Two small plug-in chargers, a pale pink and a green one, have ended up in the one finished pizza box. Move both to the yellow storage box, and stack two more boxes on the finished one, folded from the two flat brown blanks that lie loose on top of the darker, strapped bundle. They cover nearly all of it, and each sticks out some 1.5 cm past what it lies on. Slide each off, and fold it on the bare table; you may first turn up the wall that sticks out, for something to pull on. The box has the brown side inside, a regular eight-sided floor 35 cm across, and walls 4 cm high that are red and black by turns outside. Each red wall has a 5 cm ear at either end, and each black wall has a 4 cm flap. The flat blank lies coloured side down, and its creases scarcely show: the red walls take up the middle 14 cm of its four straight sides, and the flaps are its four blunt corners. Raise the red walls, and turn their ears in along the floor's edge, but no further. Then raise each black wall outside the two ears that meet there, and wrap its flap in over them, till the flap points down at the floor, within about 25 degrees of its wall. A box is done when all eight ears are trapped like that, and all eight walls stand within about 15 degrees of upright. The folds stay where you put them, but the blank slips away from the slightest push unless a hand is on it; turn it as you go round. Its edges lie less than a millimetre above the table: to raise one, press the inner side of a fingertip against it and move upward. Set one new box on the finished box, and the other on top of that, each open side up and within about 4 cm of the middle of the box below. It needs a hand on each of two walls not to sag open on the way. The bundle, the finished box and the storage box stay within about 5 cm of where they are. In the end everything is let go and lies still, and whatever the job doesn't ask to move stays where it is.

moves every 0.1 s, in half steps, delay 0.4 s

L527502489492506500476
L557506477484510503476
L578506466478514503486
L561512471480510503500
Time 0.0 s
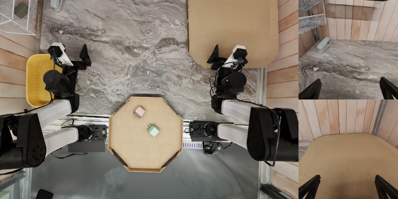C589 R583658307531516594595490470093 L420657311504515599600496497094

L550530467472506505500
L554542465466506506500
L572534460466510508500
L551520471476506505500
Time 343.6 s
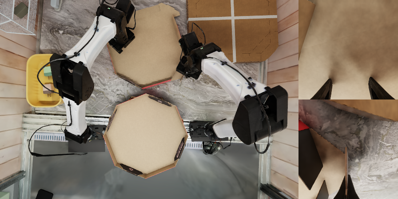C589 R543679289509599492589489457001 L470682321497600501570501571058

R487466511480500457499 L508528494
R488478509482500459499 L508528492
R502490504488500471527 L508528494
R512496497493500480527 L508528492
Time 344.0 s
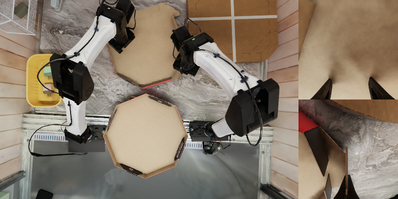C589 R540673291525595483586470459001 L470682321497600501570501572058

R516496493495500488520 L508528494
R513496489494500492500 L508528492
R510496492494500494500 L508528492
R508498492494500496500 L508528494
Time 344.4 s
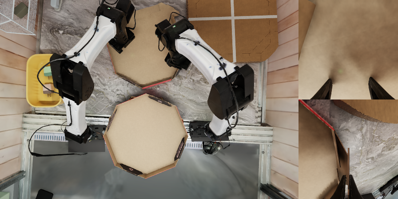C589 R536671295539590479581456461027 L470682321497600501570501572058

R506502494503500510518 L508528494
R502504496511500525518 L508528492
R498514496520498539528 L508528492
R488510509529500553519 L508528492
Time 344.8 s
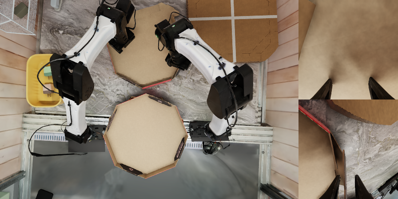C589 R537670294541589478580454461027 L470682321497600501570501572058

R477532523533498554511 L508528492
R467556528533496552500 L508528492
R465552530526496541500 L508528492
R461534530520494531500 L508528494
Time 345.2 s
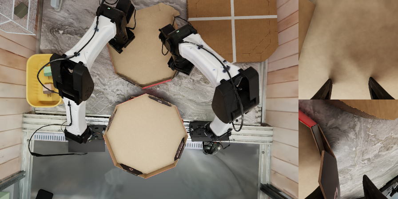C589 R540673290533592480583462459063 L470682321497600501570501572059

R461512528513494523500 L508528494
R456496532511496517500 L508528494
R455486526507496514500 L508528494
R459482524505496512500 L508528494
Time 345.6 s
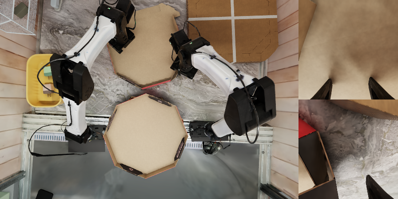C589 R540680291518598489587479456063 L470682321497600501570501572059

R461480518503496510492 L508528494
R468482510500498508492 L508528494
R470486506498498506495 L508528494
R472486505500500506500 L508528494
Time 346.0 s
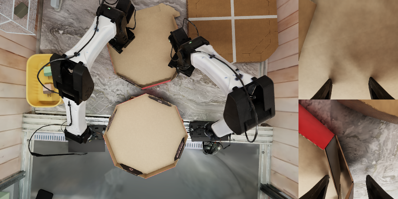C589 R536679295513599494588485456063 L470682321497600501570501572059

R472488505500500506500 L508528494
R472490507500500506500 L508528494
R472494509500498508500 L508528494
R472496509500498508500 L508528494
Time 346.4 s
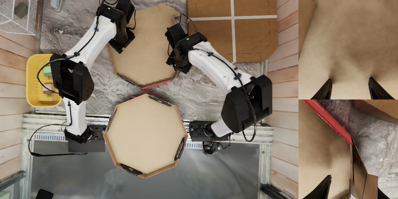C589 R533676297513599494589486456056 L470682321497600501570501572059

R476498507500498508500 L508528494
R478498505502498508500 L508528494
R480498505502498508500 L508528494
R480498505502498508500 L508528494
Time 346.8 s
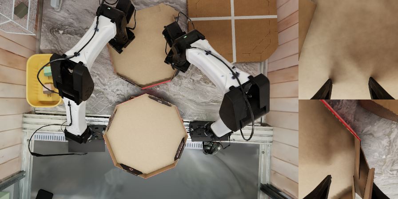C589 R531675297514599493588485456056 L470682321497600501570501572059

R480498505502498508500 L508528494
R482498507502498508500 L508528494
R486498507502500508500 L508528494
R490500507502500506500 L508528494
R494500504 L508528494
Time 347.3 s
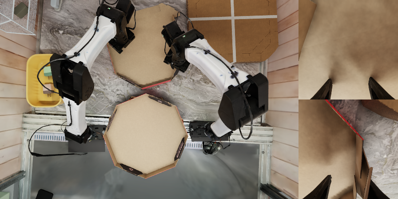C589 R531675297513599493589485456056 L470682321497600501570501572059

R498500504 L508528494
L508528494
L508528494
L508528494
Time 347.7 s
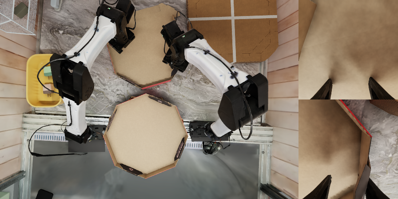C589 R529675298510599493589488456056 L470682321497600501570501572059

L508528494
L508528494
R504474498 L508528494
R506450496 L508528494
R506426496 L508528494
R510410492500500498495 L508528494
R511410487 L508528494
R517418481 L508528494
